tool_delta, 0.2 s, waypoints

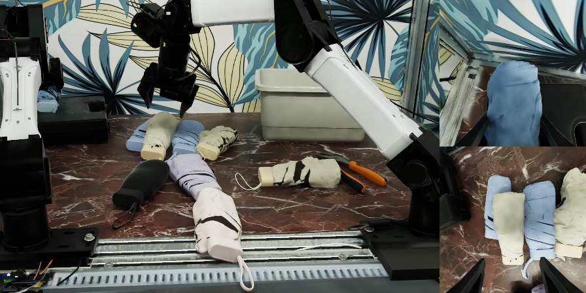R -118 301 1064, -18 87 47, 96 25 -11, 72. L -454 319 1284, -9 76 64, 97 -8 23, 57. Camera 416, 0 35 94, 100 0 0

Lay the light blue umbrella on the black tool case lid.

R500497506499504503501 L498501505499499499459
